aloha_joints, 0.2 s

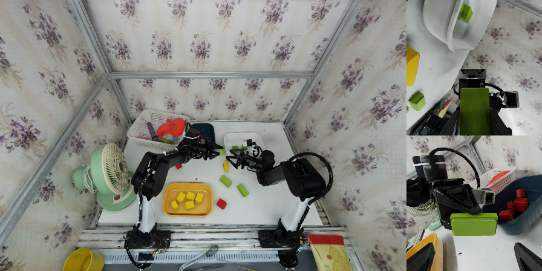R joints 9 110 36 72 -54 29, 370 -94 146, 42 91 0, 78 -37 -51, 89. L joints -27 116 72 15 54 -92, 393 -41 149, 12 -95 -30, 46 -21 86, 31. Camera -123 64 889, 64 -1 -77, -1 -100 1
[-0.478, 2.021, 1.262, 0.262, 0.934, -1.614, 0.34, 0.154, 1.922, 0.620, 1.252, -0.948, 0.501, 0.99]

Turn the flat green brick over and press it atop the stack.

[-0.478, 2.021, 1.262, 0.262, 0.934, -1.614, 0.00, 0.155, 1.922, 0.620, 1.253, -0.947, 0.501, 1.00]
